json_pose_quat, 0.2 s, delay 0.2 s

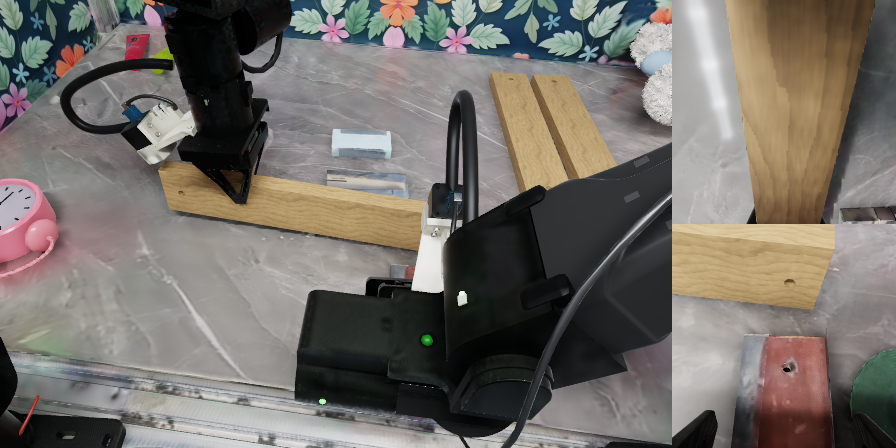R 149 -60 44, 74 -5 -67, -4 -100 3, 76. L 283 144 62, -3 -7 -100, 99 -13 -2, 19. Camera -104 28 419, 69 1 -73, 4 -100 2
{"right": {"position": [0.149, -0.060, 0.044], "rotation": [0.021, 0.915, -0.012, 0.403], "gripper": 0.076}, "left": {"position": [0.283, 0.144, 0.062], "rotation": [0.018, 0.752, 0.659, -0.035], "gripper": 0.019}}

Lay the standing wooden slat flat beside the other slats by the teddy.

{"right": {"position": [0.166, -0.061, 0.140], "rotation": [-0.116, 0.941, -0.009, 0.317], "gripper": 0.093}, "left": {"position": [0.326, 0.104, 0.105], "rotation": [0.142, 0.824, 0.548, -0.034], "gripper": 0.000}}
